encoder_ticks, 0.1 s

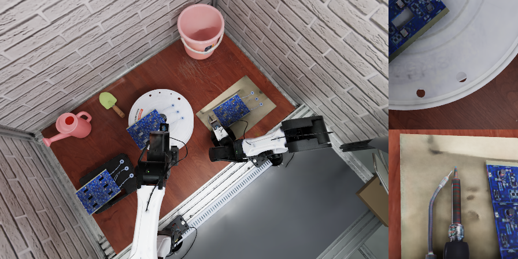R joints 60 87 25 -11 49 54, 226 -176 23, 74 -23 -64, -14 -97 19, 48. L joints -41 91 81 -61 -1 0, 273 72 182, 26 -22 -94, -65 -76 0, 40. Camera 145 41 918, 17 -14 -98, -63 -78 0
2726,3040,2332,1926,2602,2667,48,1584,3078,2975,1360,2040,2047,40

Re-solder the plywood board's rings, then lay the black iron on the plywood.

2727,3044,2336,1922,2597,2671,48,1584,3078,2975,1360,2040,2047,39
